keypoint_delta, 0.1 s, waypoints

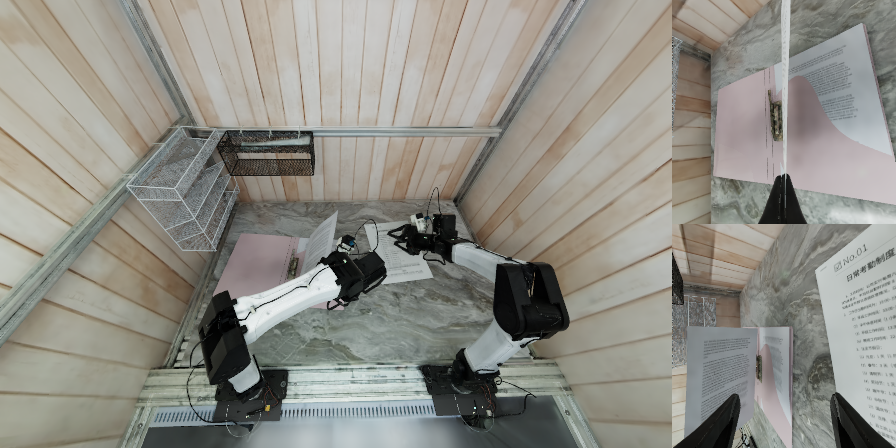R 219 676 485, -75 47 46, 51 86 -4, 67. L -37 607 328, -36 66 66, 82 56 -11, 0. Camera 802, 0 77 63, 100 0 0

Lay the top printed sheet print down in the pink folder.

R557513520483483472476500466 L538529496453462508466461505
